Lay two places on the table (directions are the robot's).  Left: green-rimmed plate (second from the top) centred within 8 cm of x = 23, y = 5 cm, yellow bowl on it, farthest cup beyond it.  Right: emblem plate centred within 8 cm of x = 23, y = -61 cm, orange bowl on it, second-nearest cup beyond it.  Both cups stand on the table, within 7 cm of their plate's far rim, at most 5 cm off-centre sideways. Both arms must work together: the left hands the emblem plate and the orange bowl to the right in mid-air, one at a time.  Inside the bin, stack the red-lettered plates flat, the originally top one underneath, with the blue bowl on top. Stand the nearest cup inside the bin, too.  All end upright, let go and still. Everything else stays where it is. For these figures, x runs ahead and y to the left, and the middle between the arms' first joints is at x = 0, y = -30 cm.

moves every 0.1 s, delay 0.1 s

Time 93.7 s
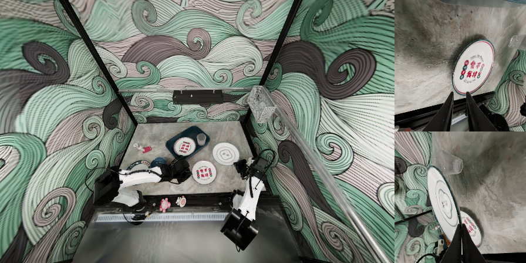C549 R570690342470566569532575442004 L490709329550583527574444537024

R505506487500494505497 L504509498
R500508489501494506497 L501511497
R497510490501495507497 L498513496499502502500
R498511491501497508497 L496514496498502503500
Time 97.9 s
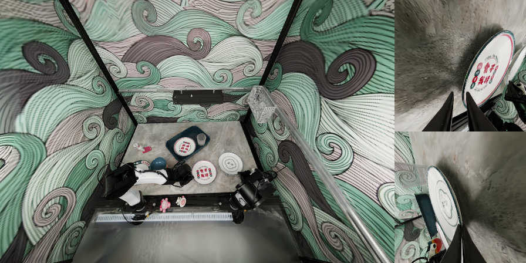C549 R580720338466564569528577443004 L493721329550583525575444535024

R501503499 L503497502
R501503499 L503497502
R501503499499500499520 L502497502501500499483
R500503499499500500520 L502498502501500499483
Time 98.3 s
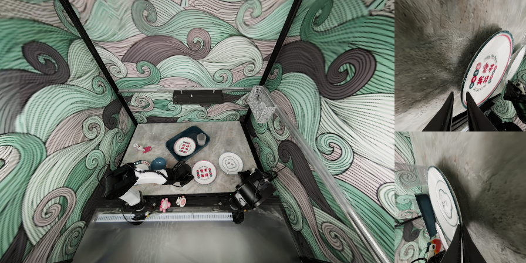C549 R580720339467564570528577443008 L493721329550583525575444535015

R500503499499500500515 L502498501500500499492
R500503498
R500502498
hold
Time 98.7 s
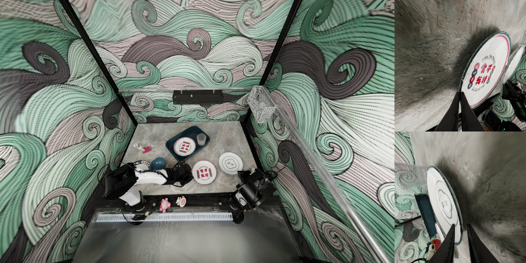C549 R580721338467564570528577443023 L494720329551582526574443535005

L500500499500500501495
L500500499500500501495
hold
hold
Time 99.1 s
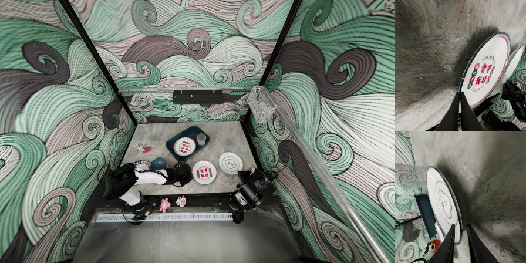C549 R580721338467564570528577443023 L494720329551582526574443535005

hold
R503490492
R506479484
R504470492499495495500
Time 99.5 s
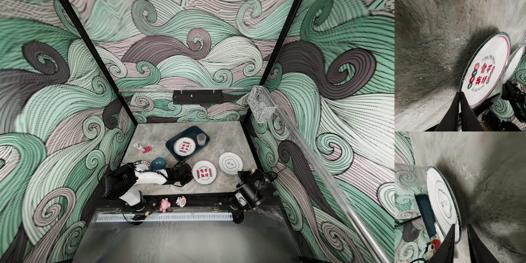C549 R581720336468564570526577442023 L494720329551582526574443535005

R498465503499488489500
R490466512497482486500
R489468514494482485500
R492470514493483483500
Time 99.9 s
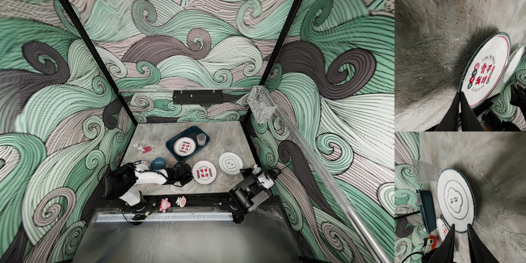C549 R580708340466567566545573449023 L494720329551582526574443535005

R494472514493485482500
R496473514493486482500
R498474515493487482500
R500475516493487481500
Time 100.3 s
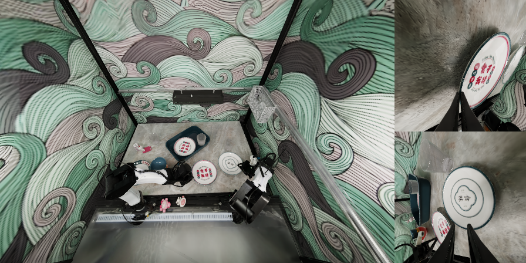C549 R577699345466575556567561458023 L494720329551582526574443535005

R500476516494486480500
R500478516494486479505
R500478516494486479505
R501477517495485478500
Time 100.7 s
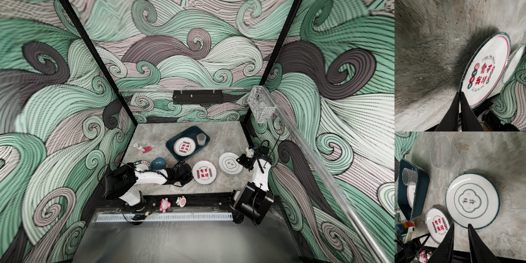C549 R574692351471583547583547470027 L494720329551582526574443535005

R502476517496485478500
R502476517496484477500
R502476517497485477500
R504482511498490482500
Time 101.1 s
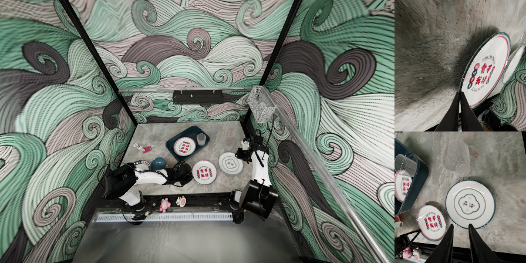C549 R572685358479590539595529485027 L494720329551582526574443535005

R505484509498491484500
R505485509498492485500
R503483512499491485500
R503484511500493487500
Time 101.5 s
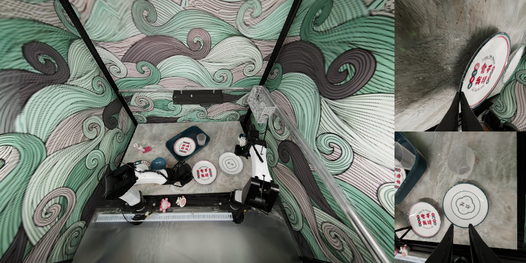C549 R571682361485593534598517495027 L494720329551582526574443535005

R504486508500494489500
R504486508500495490500
R503486509501495490500
R502486509501495490500
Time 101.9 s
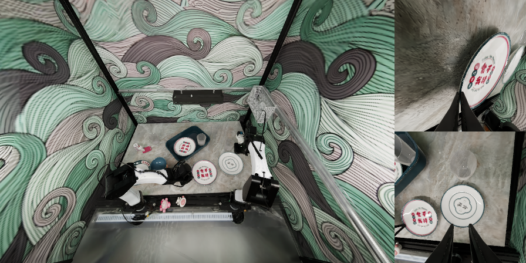C549 R571680362489594532599510502027 L494720329551582526574443535005

R502486509502495490500
R503487508502497492500
R503489506502499493500
R504490505502500495500
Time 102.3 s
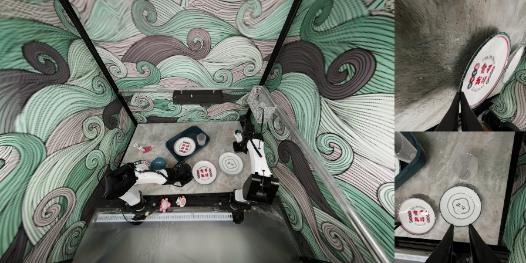C549 R570678363492595531600506507027 L494720329551582526574443535005

R503491505502500495500
R503491506503501496500
R503491506503501496500
R503493505503501497500
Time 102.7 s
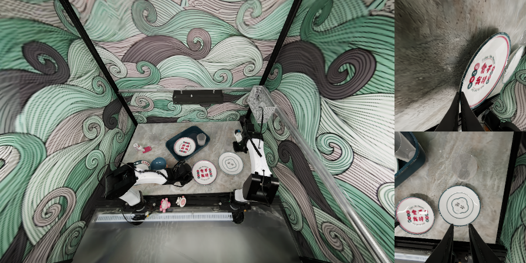C549 R570677364494595531600503508027 L494720329551582526574443535005

R502495504502501498500
R501497503
R500498502
R500499502
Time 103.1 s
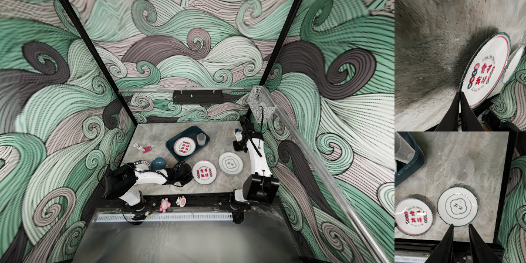C549 R571676364496595532600501508027 L494720329551582526574443535005

hold
hold
L499496500
L499492500
L499484500
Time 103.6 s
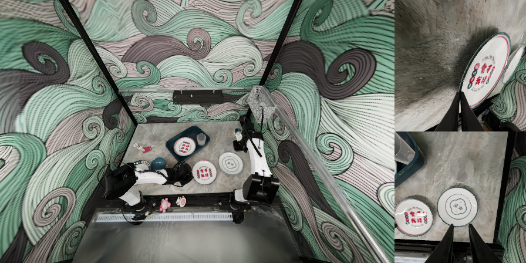C549 R571676364497595532600501507027 L494720329551582526574443535005

L499476500
L495467506500501499496
L494459513501502497496
L494452519502504495496
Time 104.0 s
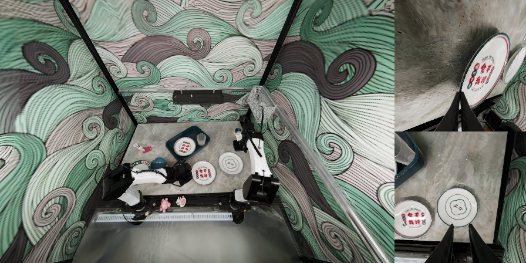C549 R571676365497594533600501507027 L490716329545586524578449536005

L496445525503504493496
L498441525503506491496
L500439524503507490496
L498441524503508490497
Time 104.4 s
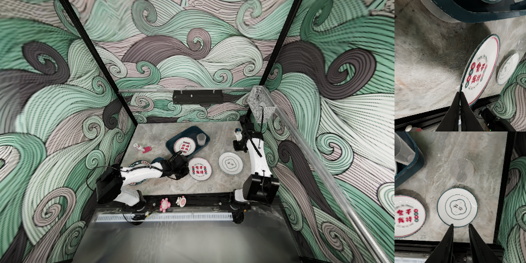C549 R571676365497594533600501507027 L485706336544587522579451537004

L497443525504509490497
L494447527504510490497
L492449529504510490497
L490452531504511490497
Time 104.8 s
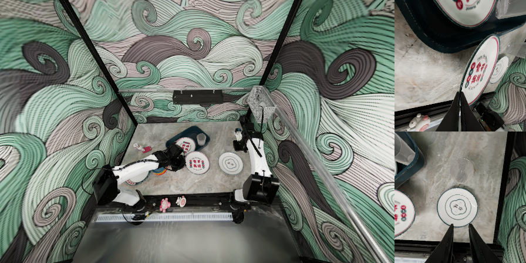C549 R571676365497594533600501507027 L479696345545587520580451535004

L490457533505512490497
L490466534504513491497
L489473534504513491497
L489476535504513491497
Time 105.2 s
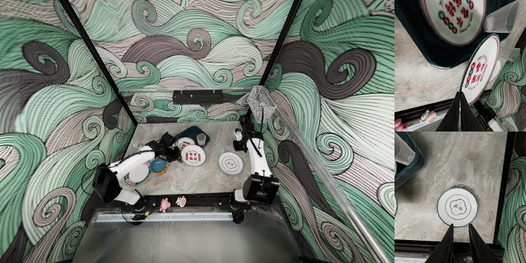C549 R571676365497594533600501507027 L471689356547587517581450532004

L488476536505513490497
L489475537506513490497
L489476538506514490497
L488476537506514490497
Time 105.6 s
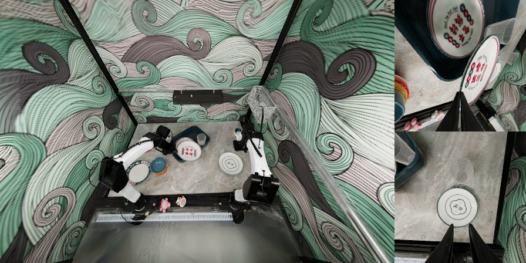C549 R571676365497594533600501507027 L463688367548587512582450527004

L488476537506513490497
L487477536506513490497
L486477535506512490497
L486480535505512490497
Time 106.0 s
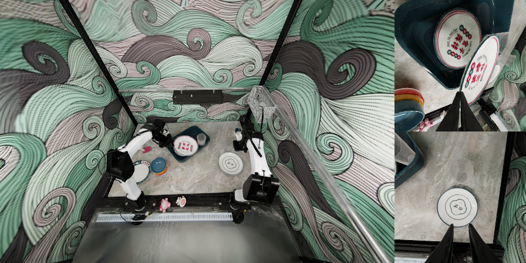C549 R571676365497594533600501507027 L456686380550586509583449521004

L486483533505512490497
L493484522505510490497
L497492516504509490497
L501495511504507491497
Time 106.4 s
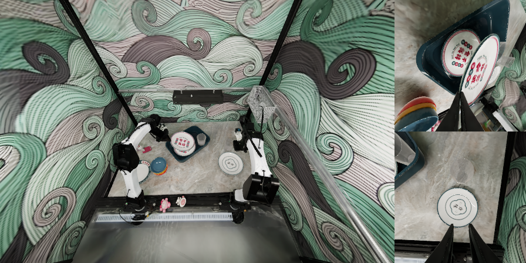C549 R571676365496594533600501507027 L449687388551586505584448515004

L502497515505506490497
L502496515505504490497
L503494513506503490497
L505492511507503490497
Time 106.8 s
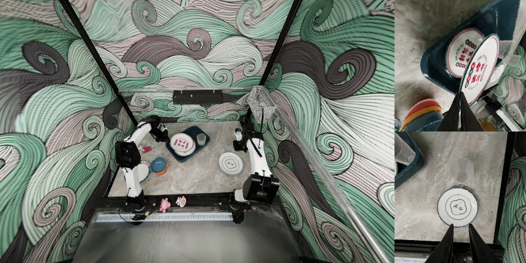C549 R571676365496594533600501507027 L447692390552586501585449513004

L508491510507502490497
L508494510506502490497
L508497509505502490497
L507498508505501490497
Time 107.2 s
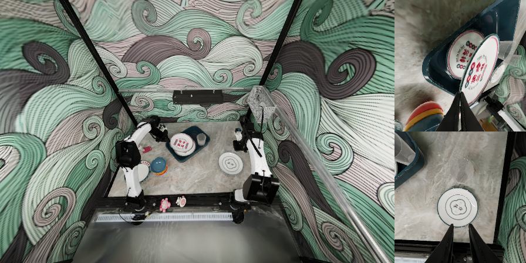C549 R571676365496594533600501507027 L447693391552585502585448511004

L507500508505501490497
L507497508505501491497
L507492509505501491497
L507489509505501491497
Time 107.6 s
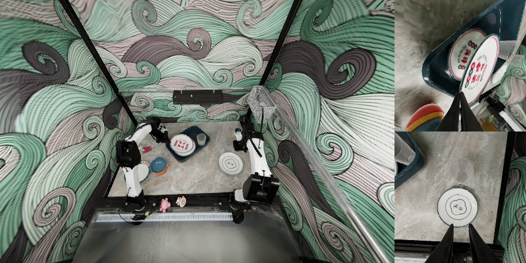C549 R571676365496594533600501507027 L447695391552585502585448511004

L507489508505501491497
L507489508505501491497
L507488508505501491497
L507489507504501491497
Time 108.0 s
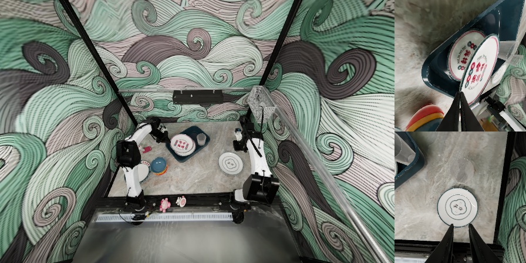C549 R571676365496594533600501507027 L447695391554584503584446510004

L506490505503500493497
L506492503502500495497
L504494501502500497497
L502496500
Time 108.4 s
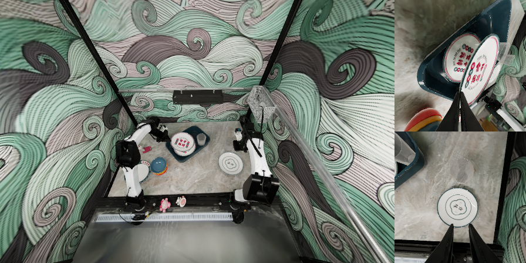C549 R571676365496594533600501507027 L449694393558581505581441509004

L501497499
L500498498
L500498497
L500498498
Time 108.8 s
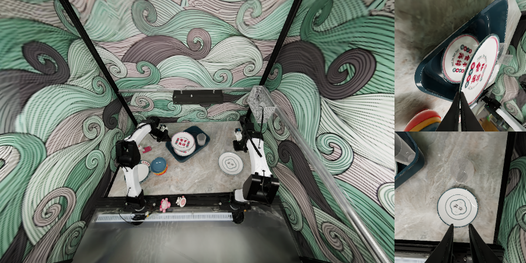C549 R571676365496594533600501507027 L449694393559580505580441508004

L500497498
L500496499
L500496500
L500496500
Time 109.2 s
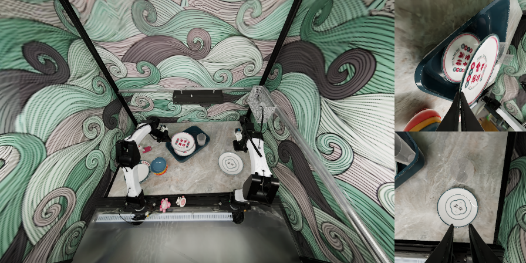C549 R571676365496594533600501507027 L449694393559580505580441509004

L500498500
hold
hold
hold
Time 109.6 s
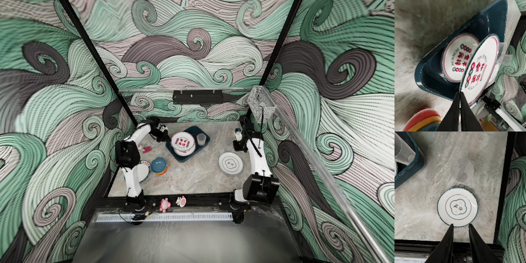C549 R571676365496594533600501507027 L449693393559580506580441509004

hold
L502511506499501501497
L505521512499502501497
L506533514499503502497
L505545516498504502497
L504549511498505503497
L502547508499505503497
L500538505500504503497
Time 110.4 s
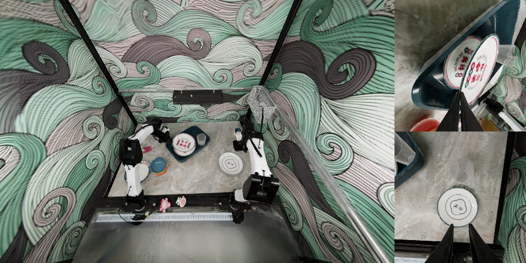C549 R571676365496594533600501507027 L450703396559581503581441508004

L500534502499503502497
L500529501498503502497
L500525500498502502497
L500523499497502502497
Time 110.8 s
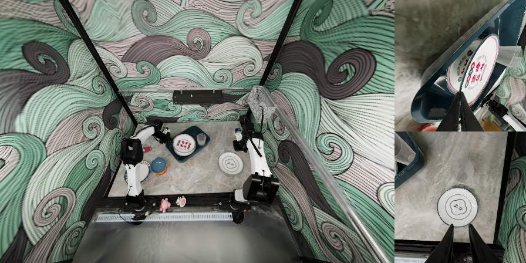C549 R571676365496594533600501507027 L450706397559581504581441506004

L499521498497502502497
L499520498497502502497
L499520498497502502497
L499519498497502502514
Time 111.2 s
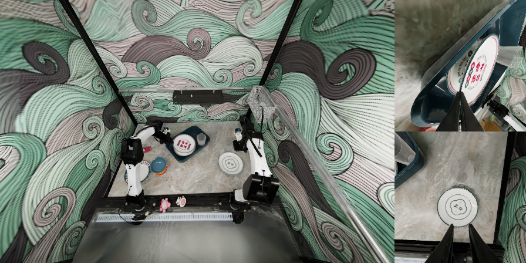C549 R571676365496594533600501507027 L450708397558581504581441506004

L499513498498502502511
L499506498499501501508
L500502499
hold
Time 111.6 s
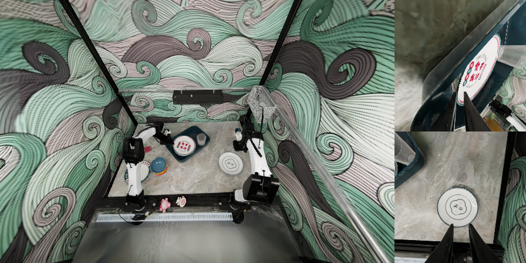C549 R571676365496594533600501507027 L450711397558582502581442506015

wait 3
L496493499
L492485499
L489478499
L488470500
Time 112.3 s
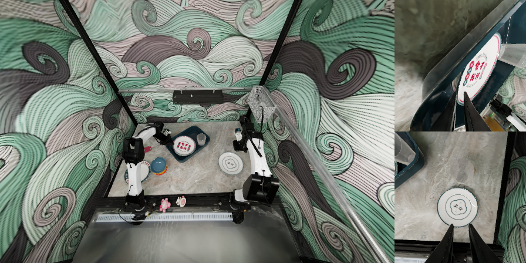C549 R571676365496594533600501507027 L450710395557582499582443506015

L484467494503500502500
L480466485504499504500
L476465474506499506500
L474464468508499508500
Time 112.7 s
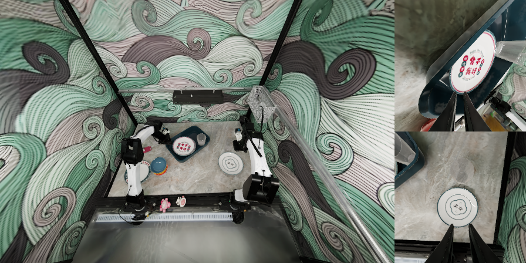C549 R571676365496594533600501507027 L447705392556583500583445504015

L472469467510499510505
L470476469511499511500
L469482470511499511505
L469485472511498512500
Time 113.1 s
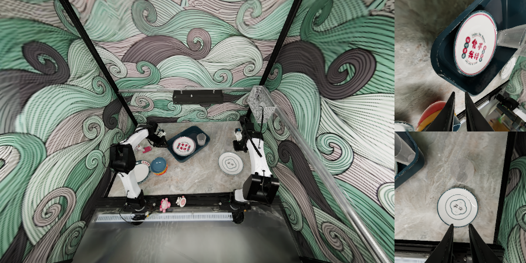C549 R571676365496594533600501507027 L441698379548587505587451500020

L469485472512498512500
L469485472512499512500
L469486472513499512500
L469488473512499512500
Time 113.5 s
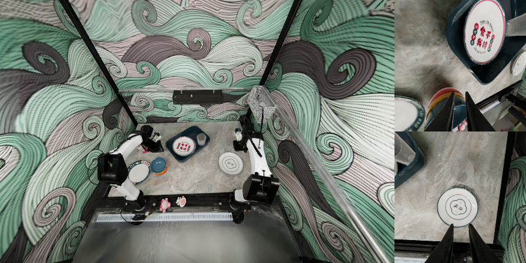C549 R571676365496594533600501507027 L434695368540591512592461496021

L469490472512499512506
L470491473511499512506
L476493483509498509500
L479493485508498509500
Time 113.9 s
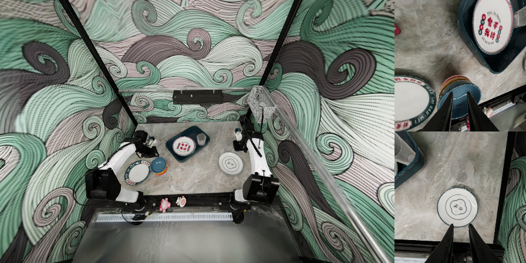C549 R571676365496594533600501507027 L427693357531593520595470492026

L480495486507498508500
L480496484507498508500
L482494488507498507500
L484495490506498506500
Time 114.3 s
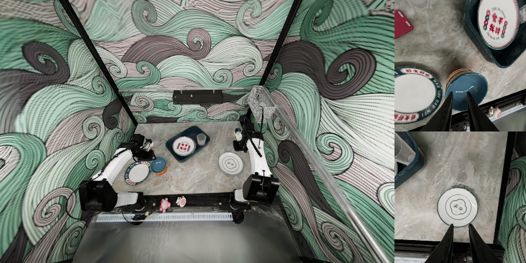C549 R571676365496594533600501507027 L423692352526593525596476490026

L485496492504498505500
L486497492504498505500
L487496492503498505500
L488497491503498504500
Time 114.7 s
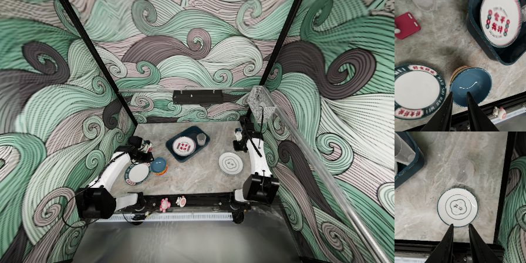C549 R571676365496594533600501507027 L421692350523593527597479489026

L488497491503498504500
L488498492503498504500
L490497494502498504500
L491497497502498503500
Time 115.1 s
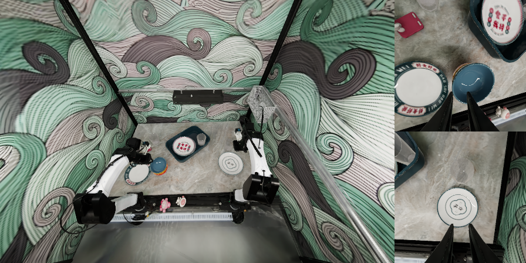C549 R571676365496594533600501507027 L420692348522593529597481488026

L492498498501497502500
L493498499501497502500
L493498499501497502500
L493498499501498502500
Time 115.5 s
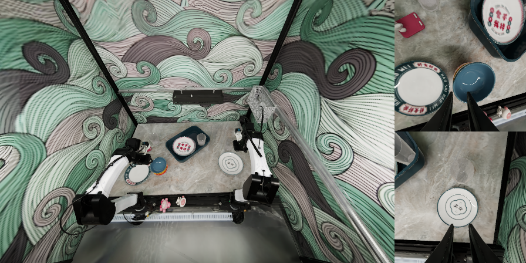C549 R571676365496594533600501507027 L419692348521593529598482488026

L494498499
L496498499
hold
hold
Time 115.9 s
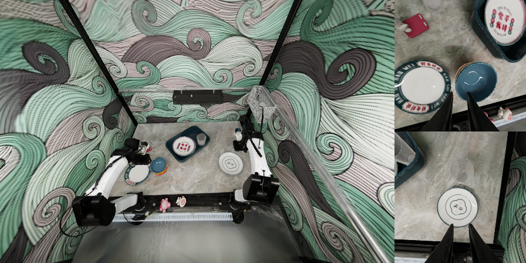C549 R571676365496594533600501507028 L418691347519593530598483490026

hold
hold
L501511501503500500500
L501521501506500500500
L501528503508500500500
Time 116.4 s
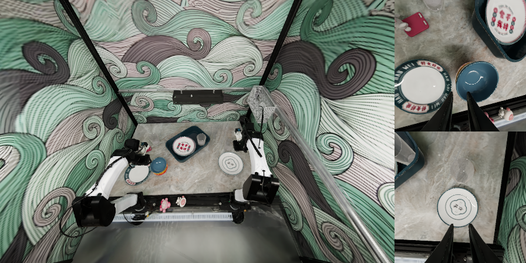C549 R571676365496594533600501507028 L418695345519594530598483490026

L501525509510500499500
L501517515510500499500
L501513516509500500500
L502504515508500499500
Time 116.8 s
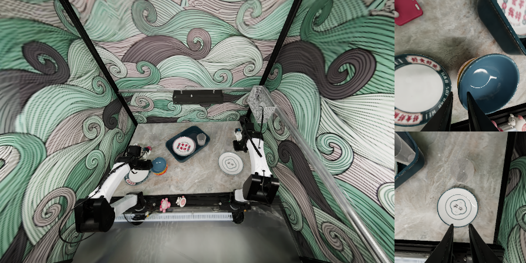C549 R571676365496594533600501507028 L418704344519593533598483490026

L502500513506500499500
L502496511505500499500
L502496509504500499500
L502497507503500499500
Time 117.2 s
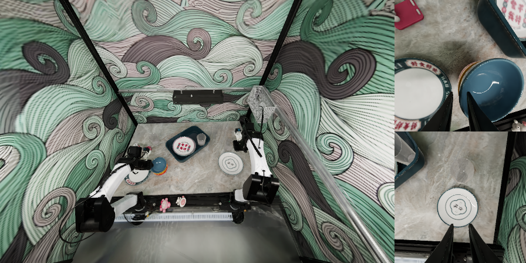C549 R571676365496594533600501507028 L418705346519592535598484489026

L502497507503500499500
L502498506
L502499504
L502499502501500499481
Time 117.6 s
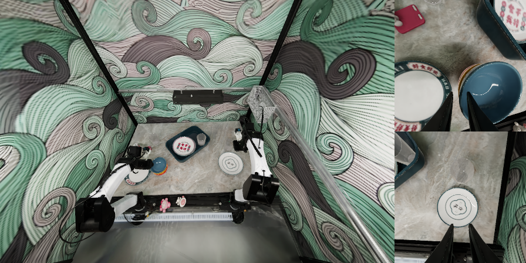C549 R571676365496594533600501507028 L418704347519591538598484489026

L501500501500500500481
L501500500499500500490
hold
hold
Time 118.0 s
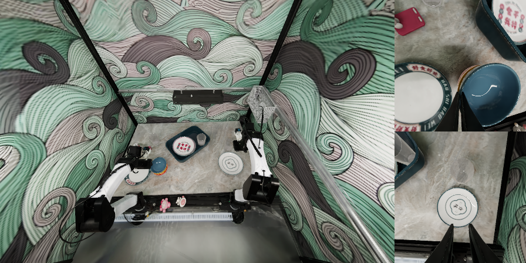C549 R571676365496594533600501507028 L418704348520590538598484489005

hold
L499501500499500500495
L499500500500500500495
hold
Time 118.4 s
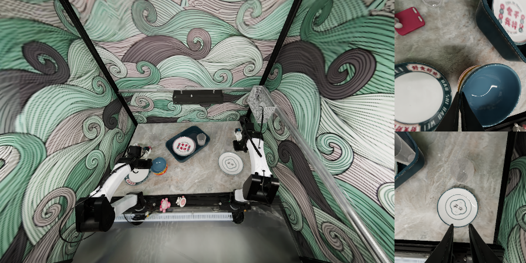C549 R571676365496594533600501507028 L418704348520590538598483489005

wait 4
L500490499
L500479499
L500470499
L501464501
L501472501
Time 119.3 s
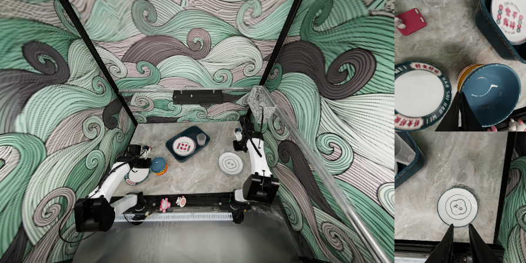C549 R571676365496594533600501507028 L418698348519591537598484489005

L501483500
L501491499
L502492500
L502491503
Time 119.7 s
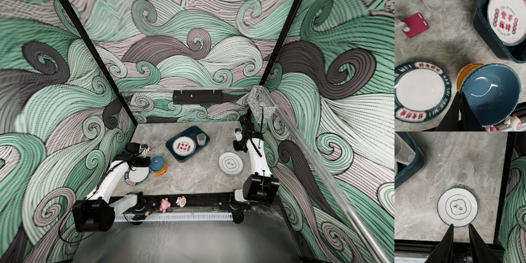C549 R571676365496594533600501507028 L417697347519592535598484490005

L501490504503500500496
L501490504503500500496
L501492504503500500496
L501495502
